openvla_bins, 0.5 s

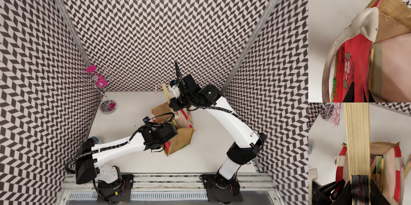R 99 12 686, -39 16 91, 86 -29 42, 26. L 34 162 746, 11 -8 99, 74 -66 -14, 12. Camera 872, -1 -64 -77

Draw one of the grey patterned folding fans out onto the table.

218 99 154 138 160 115 0 128 128 128 128 128 128 0
